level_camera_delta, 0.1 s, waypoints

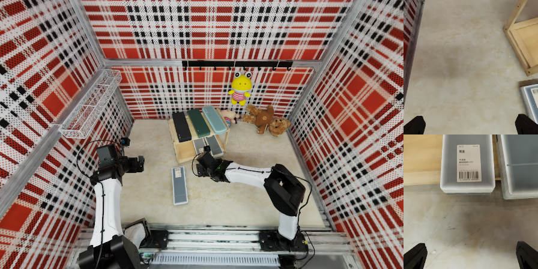R 36 808 446, -14 78 61, 97 -2 25, 86. L -320 673 400, 1 72 69, 100 -1 -1, 86. Camera 882, 0 77 64, 100 0 0

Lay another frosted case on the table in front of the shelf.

R490520540501500500500 L500500500499499500500
